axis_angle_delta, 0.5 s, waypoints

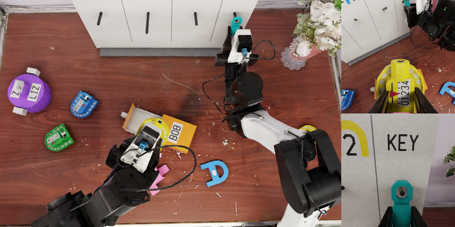R 547 -182 198, 99 -2 12, -3 -100 1, 21. L 252 41 256, 75 -40 -52, -52 -85 -10, 33. Camera 159 2 859, 24 -1 -97, -2 -100 1

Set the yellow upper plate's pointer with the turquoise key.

right position: 0.1 0.1 -0.3; rotation: -0.15 0.79 0.60 0.8; gripper: 0.0
left position: 0.0 0.0 0.0; rotation: -0.78 0.04 -0.62 0.2; gripper: 0.0
